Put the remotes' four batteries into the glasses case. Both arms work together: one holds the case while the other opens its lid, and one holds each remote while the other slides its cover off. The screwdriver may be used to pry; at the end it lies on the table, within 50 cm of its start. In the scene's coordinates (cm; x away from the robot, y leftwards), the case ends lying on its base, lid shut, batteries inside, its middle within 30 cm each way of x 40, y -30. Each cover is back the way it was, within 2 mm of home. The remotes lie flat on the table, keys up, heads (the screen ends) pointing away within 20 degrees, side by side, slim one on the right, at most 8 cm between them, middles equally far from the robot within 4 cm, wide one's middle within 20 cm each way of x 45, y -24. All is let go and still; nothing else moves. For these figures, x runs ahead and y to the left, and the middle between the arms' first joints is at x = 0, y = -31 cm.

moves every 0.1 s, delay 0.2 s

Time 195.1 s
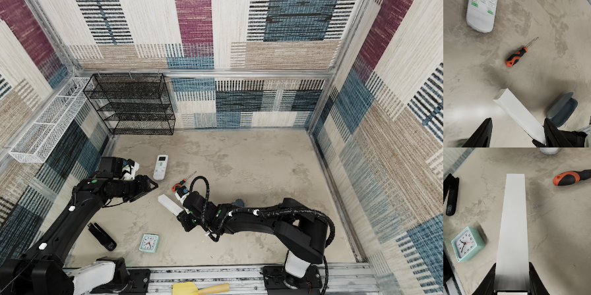C550 R453698325431567529561530574028 L427678345542583538582448523056

R496538497528494494490 L497520482472479506492
R497542501522497495490 L497520481473479508500
R498542505517500498490 L497520481474478510500
R498526509511503501490 L497520481475478512500
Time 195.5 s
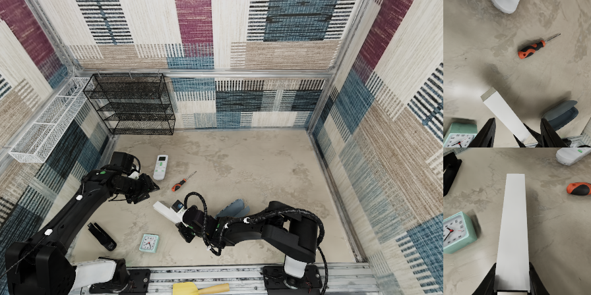C550 R452709321431563535551508586028 L428682344533591526578458548049

R499513510508504502490 L496520480475478513500
R499502508506505503490 L494521479477477515500
R500502507505505502490 L494522478478477517500
R503506506503505500490 L495528476481479517500
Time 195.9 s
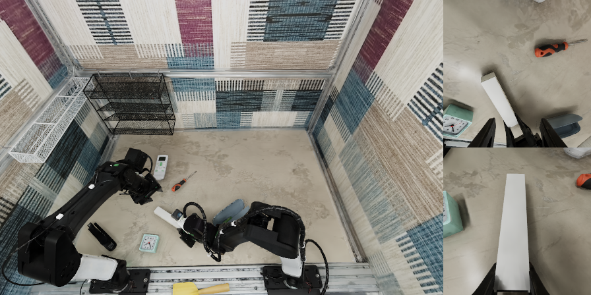C550 R451714322430560538550502587028 L431686343521597514570475567049

R504508505502505499490 L496531477483482516500
R504510504502504499490 L494531478486485514500
R504509502501503498490 L491525479488489511500
R503506501 L491524480490493509500
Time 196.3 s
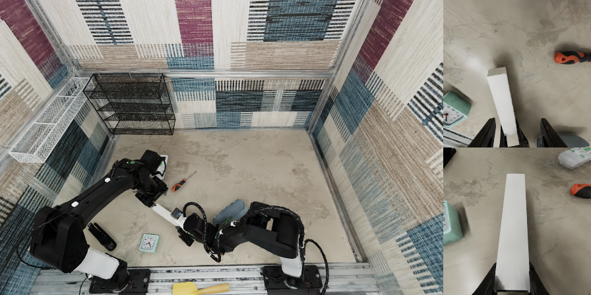C550 R451714324431559542552500585028 L434692341508600506560491580049

L491523480491496508500
L493524479491498507500
L493524479491498506500
L492522480491498506500
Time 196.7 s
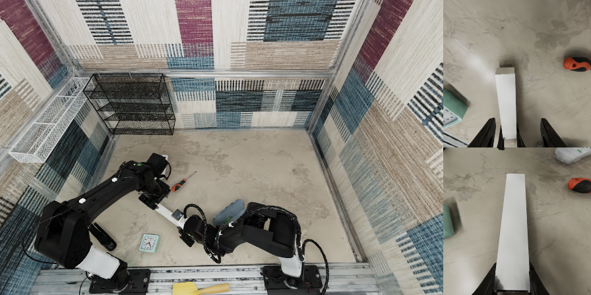C550 R451715324432559543553499585028 L434696340506600505557492582049

L492521481491499506500
L492521481491499506500
L492521480491499506500
L491518480491499506500
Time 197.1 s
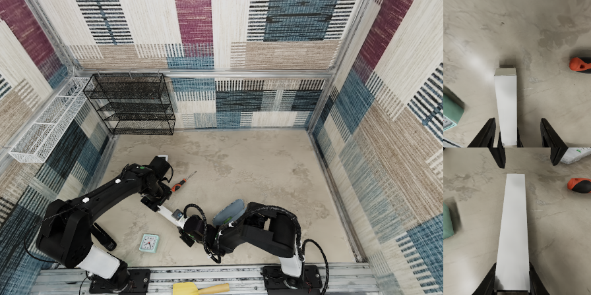C550 R451715324432559543553499585028 L435699340506600506556492583048

L490515480491499506500
L490513481491500506500
L489513480491500506500
L489513479490500506500
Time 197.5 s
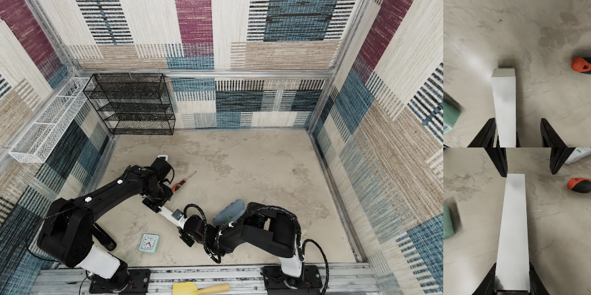C550 R451715324432559543553499585028 L436700340506600506556492583048

L488513479490500507500
L490511482491500506500
L492506486494500504500
L495502491496500502500
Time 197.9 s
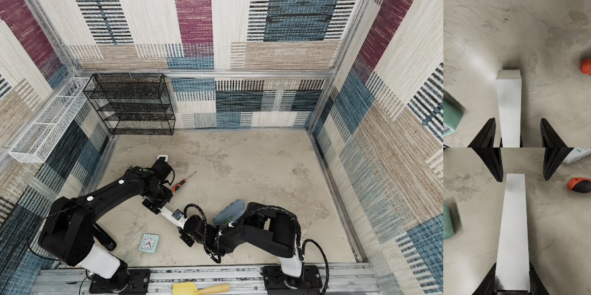C550 R451715324432559543553499585028 L434703337502600501556498583048

L497500495
hold
hold
hold
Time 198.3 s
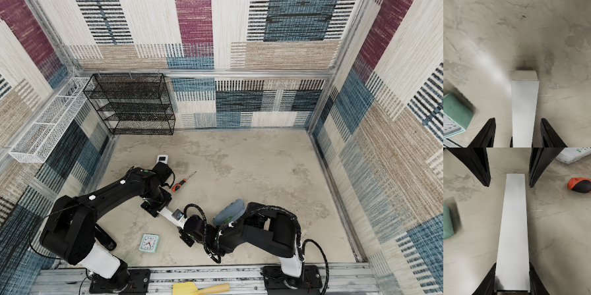C550 R451715324432559543553499585028 L433703335501600498556502583048

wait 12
R500503500
R500506500
R500507500
R500510500
R500511500
R500509500
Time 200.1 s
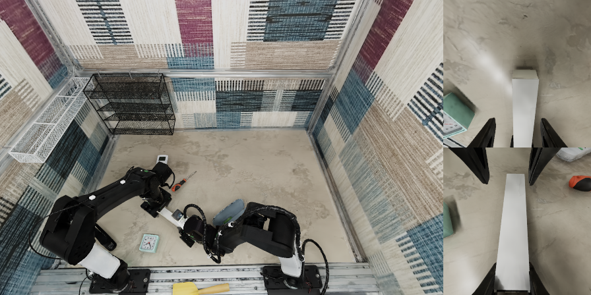C550 R451717324433560543553499585028 L433703335501600497556502583048

R500509500
R501511500
R501512500
R503514500
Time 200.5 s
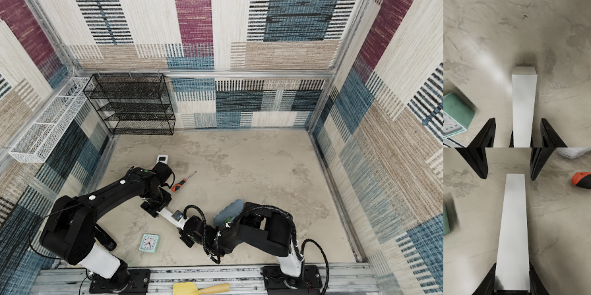C550 R451718324432559543553499585028 L433703335501600498556502583048

R504516499
R505517499
R506516498
R507516498499500497490
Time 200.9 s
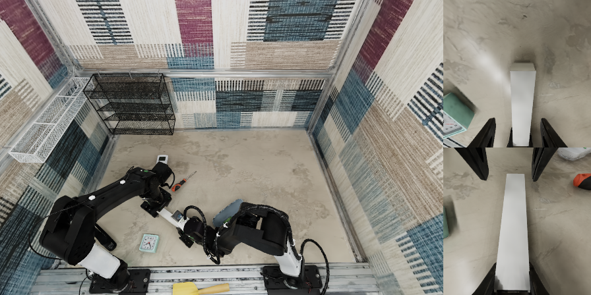C550 R449719324430557544553500585028 L433703335501600498556501583048

R508516498498500496490
R509516498498500496490
R509516497498500496490
R509516497498500496490
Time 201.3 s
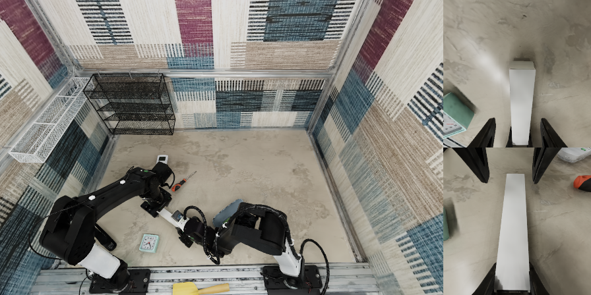C550 R449719324430556544553500585028 L433703335501600498556501583048

R509516498499500496490
R509515498499500495490
R500500500500500500490
hold
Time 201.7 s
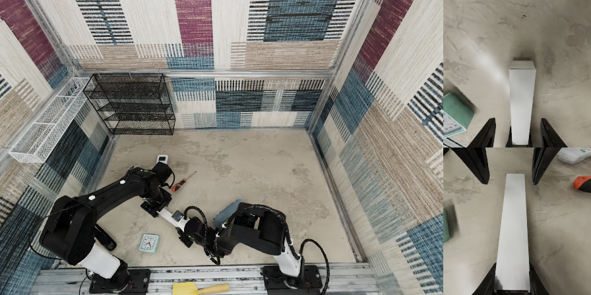C550 R449719324429554544553501585028 L433703335501600498556501583048

hold
hold
R501501500500500500514
R501501500500500500513
R501501500500500500511
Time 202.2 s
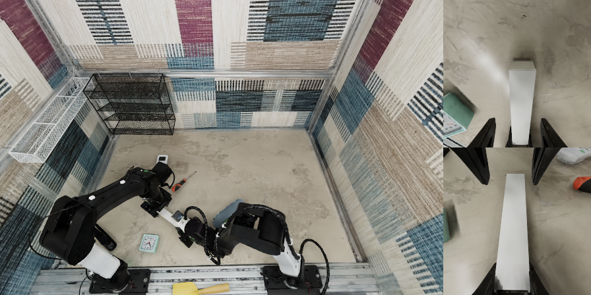C550 R449719324428554544553501585029 L433703335501600498556501583048

hold
hold
hold
hold
